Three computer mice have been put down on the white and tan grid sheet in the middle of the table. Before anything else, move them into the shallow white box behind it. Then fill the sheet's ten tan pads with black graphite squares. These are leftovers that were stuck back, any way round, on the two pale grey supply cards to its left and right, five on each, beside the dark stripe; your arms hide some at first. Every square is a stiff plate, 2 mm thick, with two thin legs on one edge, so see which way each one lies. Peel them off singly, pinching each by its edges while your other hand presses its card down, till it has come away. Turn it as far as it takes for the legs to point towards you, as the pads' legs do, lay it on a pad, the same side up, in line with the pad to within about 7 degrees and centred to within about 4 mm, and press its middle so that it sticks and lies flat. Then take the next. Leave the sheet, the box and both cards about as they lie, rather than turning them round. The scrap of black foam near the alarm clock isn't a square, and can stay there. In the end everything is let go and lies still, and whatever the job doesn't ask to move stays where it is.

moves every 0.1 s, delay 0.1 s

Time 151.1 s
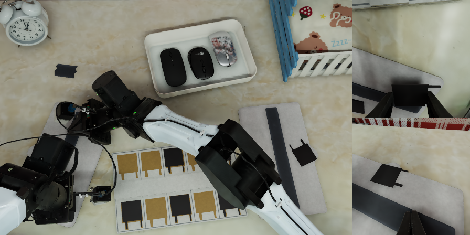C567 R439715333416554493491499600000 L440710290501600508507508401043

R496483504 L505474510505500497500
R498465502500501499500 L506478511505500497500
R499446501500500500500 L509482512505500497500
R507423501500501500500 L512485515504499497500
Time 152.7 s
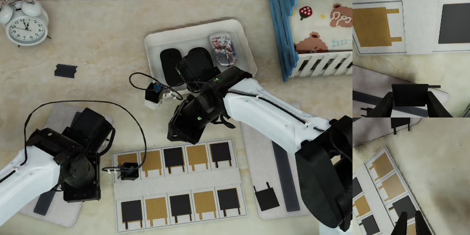C567 R504704326455589491544531584011 L455707300500600503509503400043

R559473511489553494509 L526487527505498497500
R560475512491556494512 L526488526505498497500
R560475514494558494508 L526488525504498497500
R561477514497559494513 L526488525504497497500
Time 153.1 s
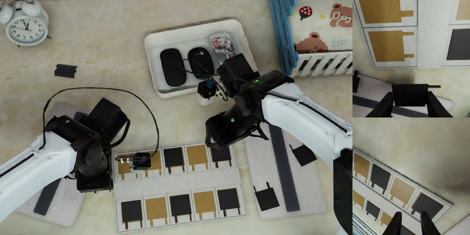C567 R528705323469595492585531542026 L461707305499600502510502400043

R562478515500560493509 L526488525504497497500
R562480516503561493512 L526489523503498497500
R563482517506561493508 L526490522502498498500
R563484519509560493512 L524495520502498498500
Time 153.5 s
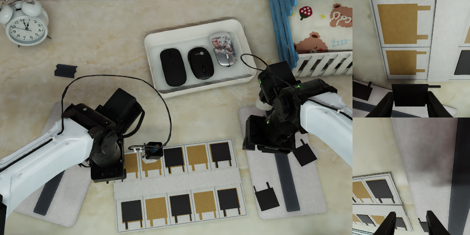C567 R551706319483598493597516483041 L467707311500600502511502401043

R562485520512558493508 L522498518502498498500
R554485523514551494509 L517503515503498497500
R547484525517545495505 L515505514504499497500
R535483530519535496505 L513503514505499496500
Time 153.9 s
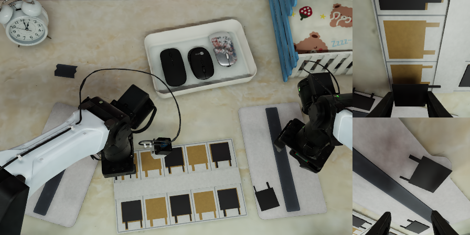C567 R571709315494600494574501433054 L471710313498600500513500401043

R527483531520528497500 L512502512505500496500
R515481533520518498500 L509499510504500497500
R507480534519511499500 L508497508503500497500
R502478535519506500500 L508496508503500497500
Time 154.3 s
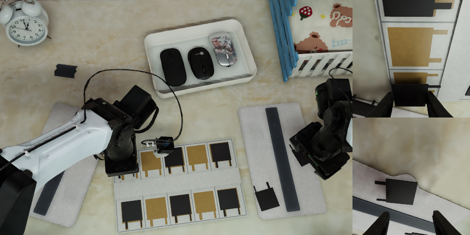C567 R579710314499600496555497416057 L472712314499600501513501401043

R501478535519503501500 L507495507503500497500
R500478534518502501500 L507495507503500497500
R500478533518502501500 L507495507503500497500
R500480530516501501500 L506495506503500498500
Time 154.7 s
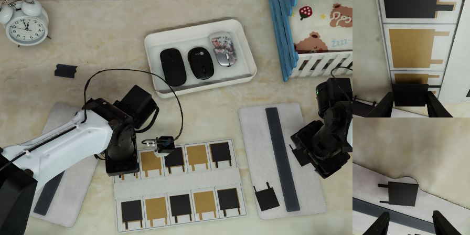C567 R580709316500600500552500415057 L472712315499600502513502401043

R500484525513501501500 L506495505502500498500
R499490519509500501500 L505495504
R499495511505500501500 L504495504
R498498505 L503496504
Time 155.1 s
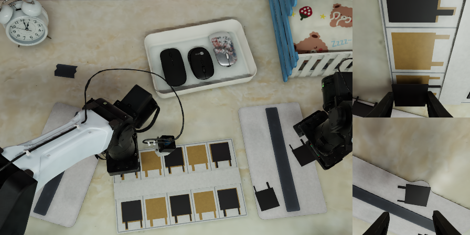C567 R580705322500599511551510415057 L473712315500600503513503401043

R498499501 L502497503
L501498501
hold
hold
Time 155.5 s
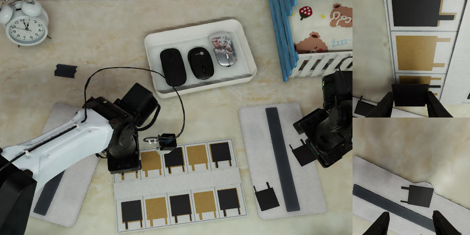C567 R580705323499599512551511415057 L474712316501600504513503401043

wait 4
L500502498499500501500
L500504496
L499507495497500502500
L497510495496500503500
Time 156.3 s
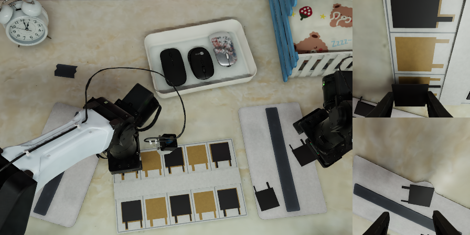C567 R580705323499599513551511415057 L474712316501600504513503401043

L496512495496499503500
L495513495496500503500
L496511495496500503500
L496509496497500502500
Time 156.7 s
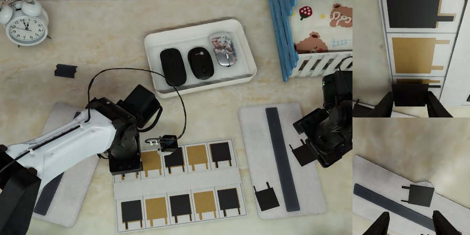C567 R580705323499599513551511415057 L474713315500600502513502401043

L496508496497500502500
L497507496498500502500
L496507496498500502500
L496507496498500502500
L497507497498500502500
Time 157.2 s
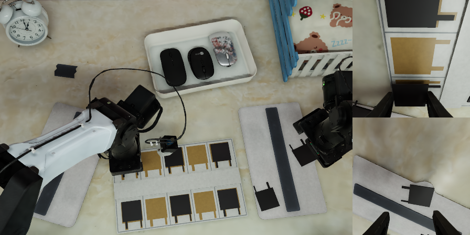C567 R580705323499599513551511415057 L474714315500600501513501401044

L497506497
L497504497
L498502498
L498501498
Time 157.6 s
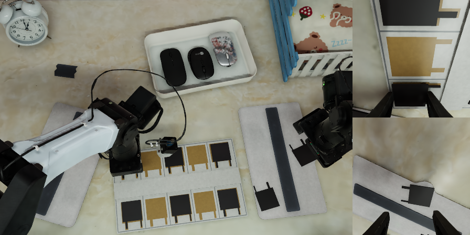C567 R580705323499599513551511415057 L474715315499600500513500401044

L498500499
hold
hold
hold
L499499501500500500514
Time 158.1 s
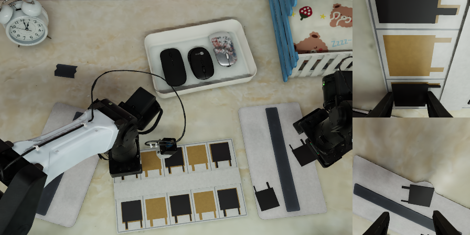C567 R580705323499599513551511415057 L473715314498600499513500401044

L500499501500500500508
hold
hold
hold
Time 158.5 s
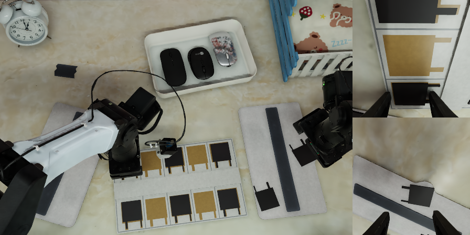C567 R580705323499599513551511415057 L473715314498600499513500401052

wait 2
L502489503503500498500
L504479506507500496500
L505473508508500494500
L505471509509500494500
L504480506506500496500
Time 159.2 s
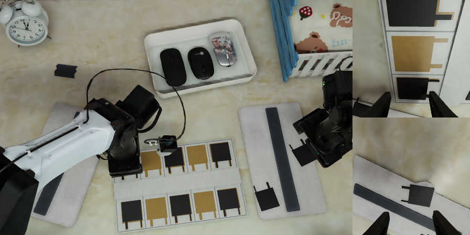C567 R580705323499599513551511415057 L474711315501600504513504401052

L503489503503500498500
L501497501501500499460
L500502501499500500460
L500505500499500501469
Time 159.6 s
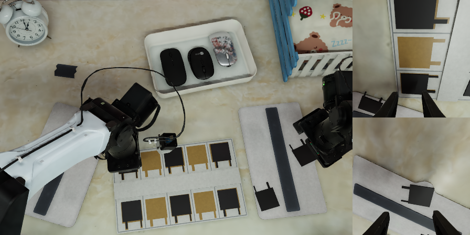C567 R580705323499599513551511415057 L474709316503600506513505401022

L500508499498500502488
L499512498497500502500
L498513498496500503500
L498514497496500503500
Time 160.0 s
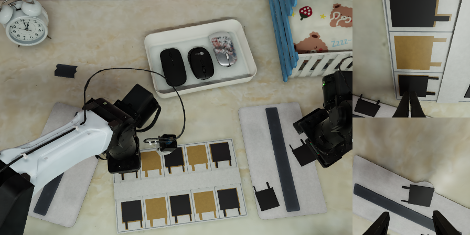C567 R580705323499599513551511415057 L474712315500600503513503401000

L498515497496500502500
L499515498497500502500
L499515498
L500513499498500501500
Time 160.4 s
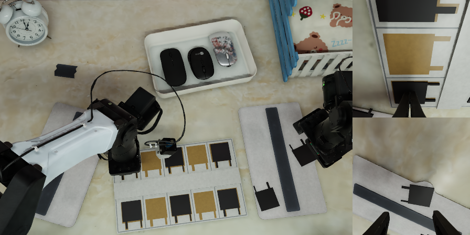C567 R580705323499599512551511415057 L473715314498600499513500401000

L499513499
L500513499
L500513499
L502499502502500499500
L504484505505500496500
R500502500499506501500 L506472508509500494500
R500504499498512502500 L508460511512500491500
R500508498496511502500 L513461508511500491500
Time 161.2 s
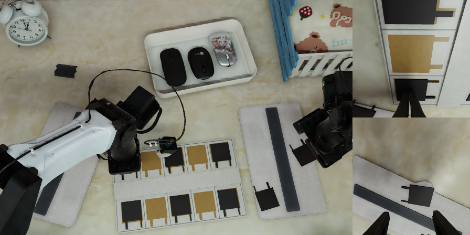C567 R580705323499599512549511414057 L474712315501600503513503401000

R500512497495508501500 L517470504507499492500
R500516496493504501500 L534482498504498490500
R500519495492502501500 L549487495504497486500
R500519495492502500500 L569488493505496479500
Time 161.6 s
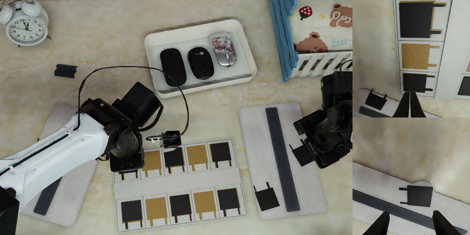C567 R580707322499600510543509410057 L479705315507599510514509401000

R499518495492501500500 L581488494506494475500
R499517495493501500500 L589489495507492472500
R500516495493501500500 L592490496506492471500
R501514496494501500500 L593491497505491470500
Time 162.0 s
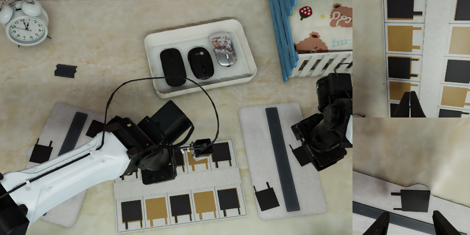C567 R580711321499600503542504409057 L500704310524596515517511402000

R501513496494501500500 L594489498505491469500
R500511496495501500500 L596485500505491468500
R500510497495500500500 L599481500506492466500
R500510497496500500500 L599478501506492466500
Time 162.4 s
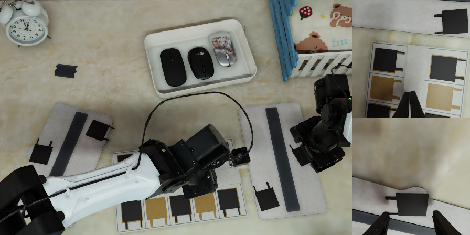C567 R580713320499600500542500409057 L524706305543588519525509404000

R500510497496500500500 L598477500506493466500
R500509497496500500500 L595476501505493466500
R500509497496500500500 L592476501505493467500
R500509497496500500500 L573487503505494472500
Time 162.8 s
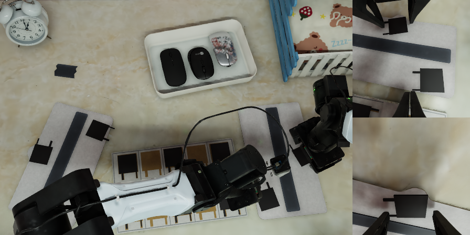C567 R580714319499600498542499409057 L551707302562575523530504405000

R500508498497500500500 L556497505504495476500
R500508498 L534503507504495482500
R500508498 L523504509504496486500
R500508498497500500500 L518494508504497488500
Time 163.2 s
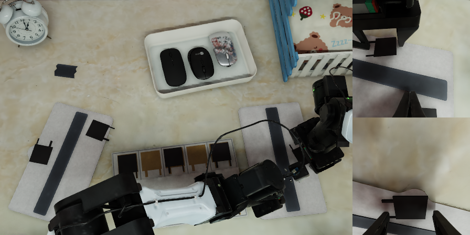C567 R580715319499600498542498409057 L564713301571565527534501406000

R500506498 L515487505504499490500
R500503499 L513486504503499491500
L511488503503499493500
L510489502502499493500
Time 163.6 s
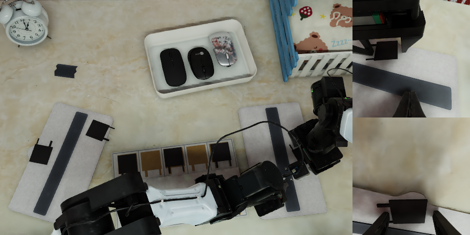C567 R580716319499600496542496409057 L566713302573562528535501407000

L510490502502499494500
L509491502502500494500
L507494501502500496500
L505495501501500497500
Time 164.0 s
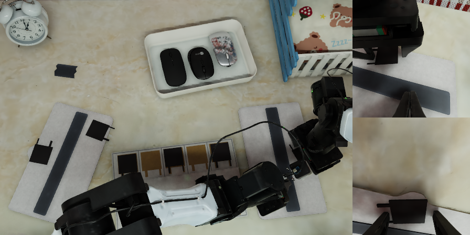C567 R580716319499600496542496409057 L568712303576558530536501407000

L503496501
L502497501
hold
hold
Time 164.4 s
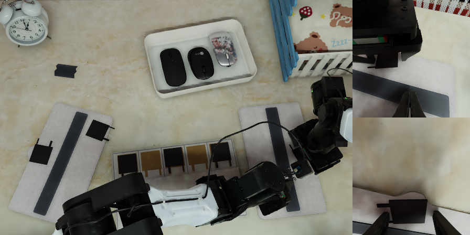C567 R580716319499600495542496409057 L568711303577557530536501407000

hold
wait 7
L499510500
L499519500
L495526499
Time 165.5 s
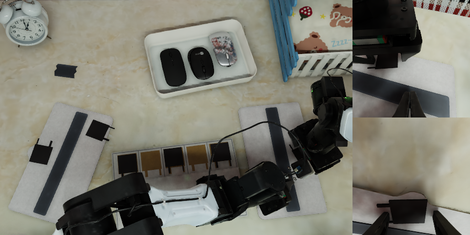C567 R580716319499600495542496409057 L569713303576557530536501407000

L492527498
L492517498
L491517497
L490517497499500503500
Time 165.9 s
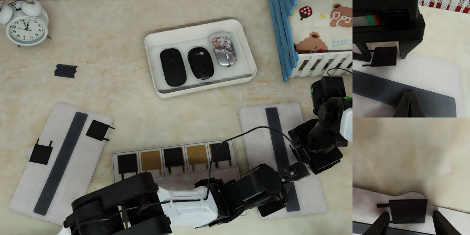C567 R580716319499600495542496409057 L569715303578554531536501407000

L490517497499500504500
R500500500500500500479 L490517497499500505500
R500500500500500500479 L490517497499500505500
R500500498499500500488 L490517497499500505500
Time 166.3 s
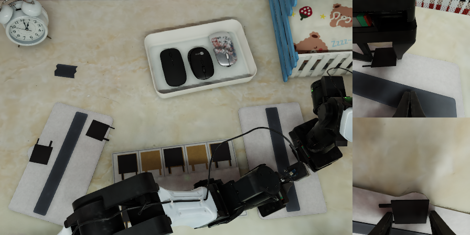C567 R580716319499600496542497409046 L569715303579553531536501407000

R500500497499500500494 L490516497498500505500
R500500498499500500494 L491516497498500506500
R500500498499500500494 L491516497498500506500
R500500497499500500504 L492516497498500506500
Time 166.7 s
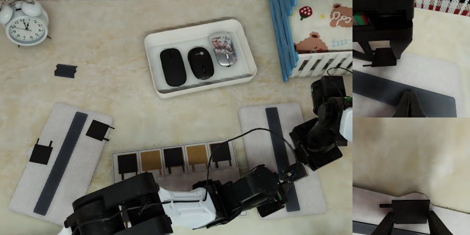C567 R580716319499600496542497409044 L569715303580552531536501407000

R500500498499500500490 L492515497498500506500
R501497499501500500490 L493514497498500505500
R500493501502500500504 L493514497498500505500
R500489503504500500500 L493514497498500505500
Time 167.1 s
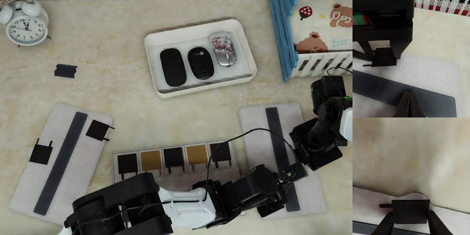C567 R580716319499600496542497409043 L569715303580552531536501407000

R500486504506500500500 L493514497498500505500
R500481506508500500500 L493513498498500505500
R500478508510500500500 L493513498498500505500
R500475508509500500500 L493513497498500505500
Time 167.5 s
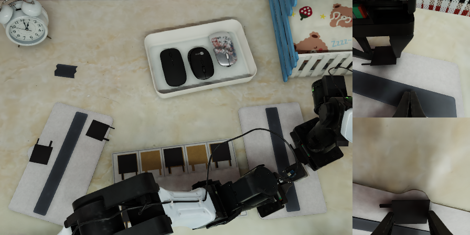C567 R580715320499600498542499409044 L569715303580552531536501407000

R500475506506500500500 L493513497498500505500
R500478505505500500500 L499502499499500503500
R500479508505500500500 L505492502499500501500
R500480508506500500500 L505485501
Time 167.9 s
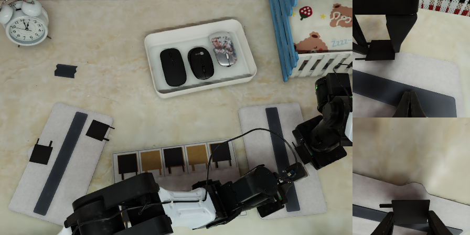C567 R580711319499600499542500409044 L569715303580552531536501407000

R500481509506500500500 L504478501
R500481509506500500500 L502460500499500502500
R500481510507500500500 L499442500499500502500
R500480510507500500500 L495422498499500501500
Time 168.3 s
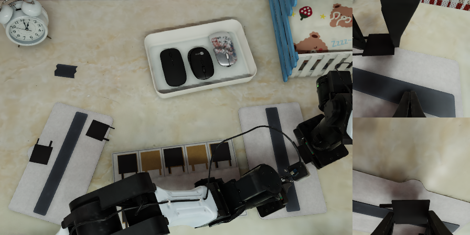C567 R580709319499600498542499409044 L567715302575559530536501407000

R500480510507500500490 L494403498501499496500
R495482510507494500504 L485399494501498492500
R490484509507488499500 L476401491502497489500
R482486509506477499500 L463418486501495490500
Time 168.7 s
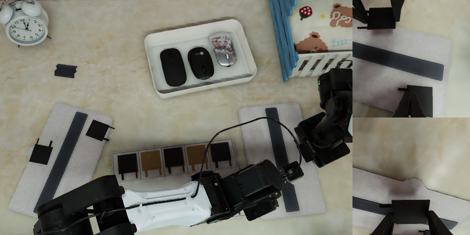C567 R579707319499600498543499410043 L552706297561575524536500407000

R474486509506466499500 L457436484500494492500
R466487510506455498500 L456450486500493493514
R462488510506448498500 L457456489500493492506
R459490509505444498500 L460462510498489491506
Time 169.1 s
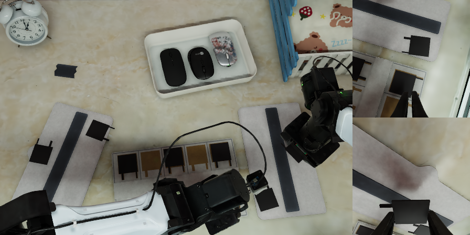C567 R571706319499600498569499427043 L530705288549585521541499409006

R459492508504442498500 L463467530496486490500
R459494508504441498500 L467469550495482490512
R458494507504440498500 L468471557496481491510
R458493508504440498500 L471468557497483491514
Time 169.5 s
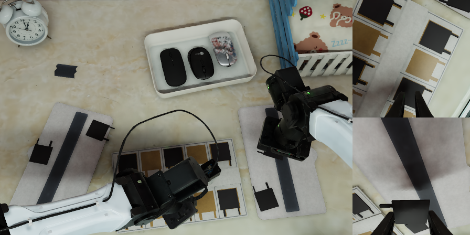C567 R559706318501600499597499476043 L506709293533593517556496417015

R457493508504439499500 L471465558499484492509
R457493508504439499500 L470463561501485493513
R456494506503439500500 L472462566503486494509
R456494506503439500500 L471466570505486496513
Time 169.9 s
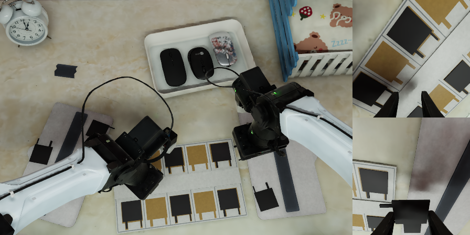C567 R546705319503600500594497534043 L484710305519598509575491434032

R455494505503439500500 L467472571506486499509
R455494505503439501500 L465475570508486501512
R454494504502438501500 L463475572510486502508
R456495504502440501500 L468475570512488502509
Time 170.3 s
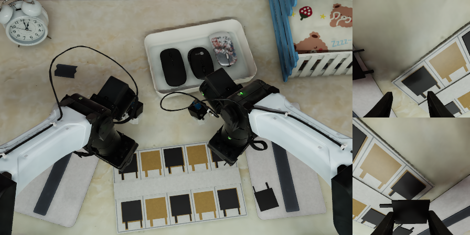C567 R533705320503600501559497580043 L468710317509600500587492451048

R457496503502441502500 L472476568514490503506
R463504501502449502500 L481476560516493502506
R468511501501455502500 L487476555517495501500
R478516501501469502500 L497475549518497499500
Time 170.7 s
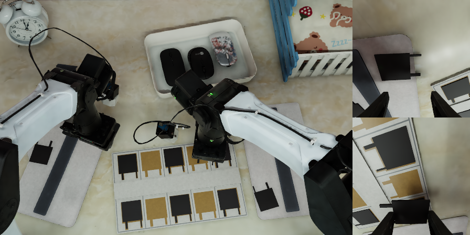C567 R522708320503600502505498600044 L454710326500600494593498463058

R483517504502481503490 L504474546519499497500
R487508506503489505490 L509474544520500496500
R489503504503493505504 L510474544520500495500
R491501502502495504500 L511474544520500495500
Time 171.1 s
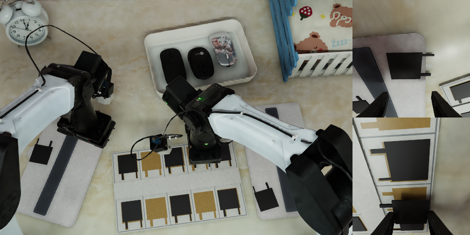C567 R520712321503600502492498600043 L453710327498600493593500463058

R492500501502496504500 L511474545521500495500
R493500500501497503500 L510477541519500495500
R493500500501497503500 L508482533516500495500
R493498500501497503500 L506485524513500496500
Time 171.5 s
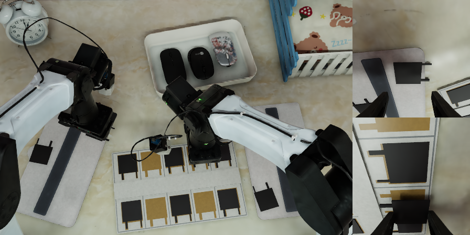C567 R519713321502600503490497599044 L454708333499600501593501463058

R494499499501498503500 L505488518510500497500
R496499499 L504493513507500498500
R498498499 L502498507503500499500
R498496500 L501501503
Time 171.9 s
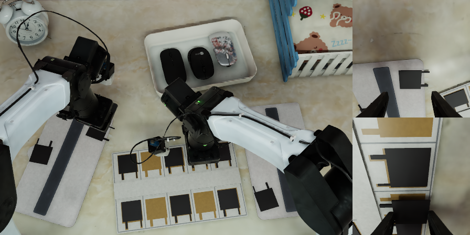C567 R518713321501600504488496599044 L455704338502599510593502463058

R499496500
R499496500
R500496501 L500502498
R500496501 L500502498
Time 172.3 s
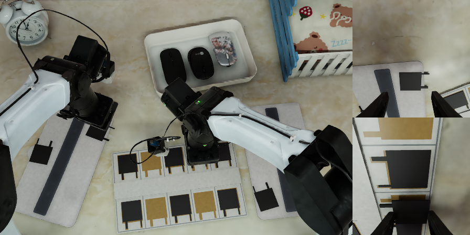C567 R518713321500600504488496599044 L455704338502599511593502463058

R500496501 L500502498
R500496501 L500502499
R500497501 L500502499
L500502499
L500502498
L500502498
